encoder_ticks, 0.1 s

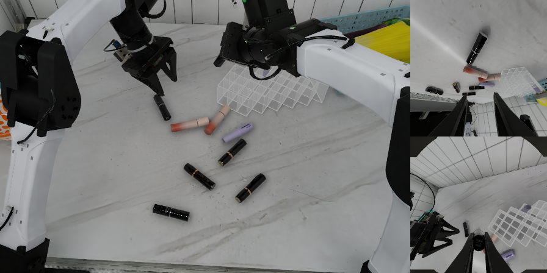R joints 31 104 85 -20 1 34, 449 -38 193, 67 38 -64, 11 -90 -42, 20. L joints -17 136 132 -86 24 -72, 417 101 113, -14 -39 -91, 83 -55 11, 44. Camera -149 -21 728, 57 4 -82, 6 -100 -1
2403,3230,3016,1818,2059,2436,20,1857,3596,3546,1065,2325,1225,44

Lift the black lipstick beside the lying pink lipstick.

2341,3356,3220,1628,2097,2197,7,1823,3608,3536,1091,2138,1390,44
